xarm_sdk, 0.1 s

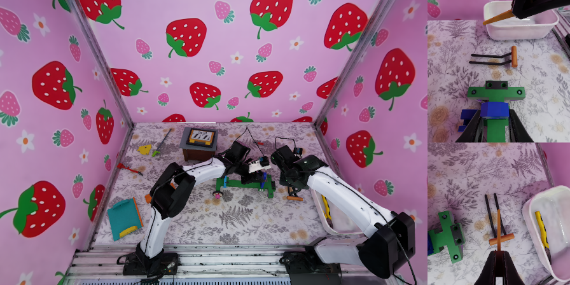R 268 -265 169, 40 -37 -84, -35 -91 24, 9. L 310 -147 112, -7 -83 -56, -100 8 1, 28. Camera -122 61 885, 64 0 -77, -1 -100 -1
right.set_servo_cartesian([268.2, -265.5, 169.4, 164.3, -29.3, -13.1])
right.set_gripper_position(86)
left.set_servo_cartesian([310.5, -146.5, 112.3, 179.3, -55.9, -94.1])
left.set_gripper_position(258)

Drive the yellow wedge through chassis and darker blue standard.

right.set_servo_cartesian([234.0, -266.6, 220.3, 157.8, -42.9, -13.8])
right.set_gripper_position(0)
left.set_gripper_position(0)
